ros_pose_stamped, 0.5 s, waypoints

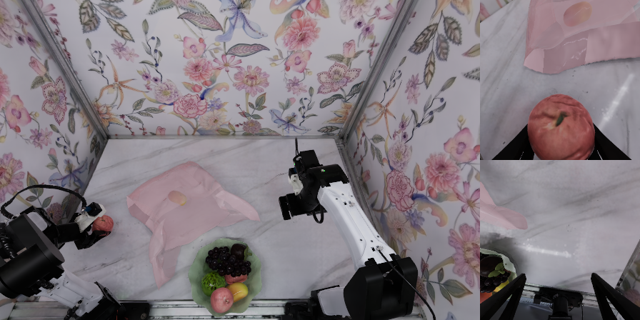R 258 -251 172, 17 4 -98, 20 -98 0, 92. L 263 407 57, 51 -49 -71, -76 -64 -10, 57. Camera -127 -62 884, 64 -1 -77, 0 -100 1
right_pose: {position: {x: 0.2580, y: -0.2509, z: 0.1721}, orientation: {x: -0.991, y: -0.098, z: -0.087, w: 0.010}}
right_gripper: {position: 0.0921}
left_pose: {position: {x: 0.2628, y: 0.4071, z: 0.0572}, orientation: {x: 0.830, y: -0.405, z: 0.364, w: 0.120}}
left_gripper: {position: 0.0567}

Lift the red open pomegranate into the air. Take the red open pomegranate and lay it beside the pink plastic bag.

right_pose: {position: {x: 0.2541, y: -0.2528, z: 0.1710}, orientation: {x: -0.993, y: -0.091, z: -0.075, w: 0.005}}
right_gripper: {position: 0.0919}
left_pose: {position: {x: 0.2473, y: 0.3913, z: 0.0364}, orientation: {x: 0.836, y: -0.385, z: 0.353, w: 0.170}}
left_gripper: {position: 0.0544}
